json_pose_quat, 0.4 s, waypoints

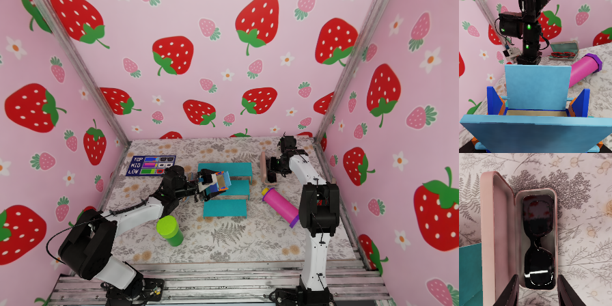R 524 -231 83, 41 17 -90, 0 -98 -18, 41. L 350 17 211, 39 -90 -20, -88 -30 -36, 72. Camera -77 -64 900, 64 6 -76, 7 -100 -2
{"right": {"position": [0.524, -0.231, 0.083], "rotation": [0.090, -0.973, 0.017, -0.210], "gripper": 0.041}, "left": {"position": [0.350, 0.017, 0.211], "rotation": [0.241, 0.555, -0.542, 0.583], "gripper": 0.072}}

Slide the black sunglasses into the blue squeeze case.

{"right": {"gripper": 0.040}, "left": {"position": [0.343, 0.011, 0.252], "rotation": [0.226, 0.480, -0.554, 0.642], "gripper": 0.032}}
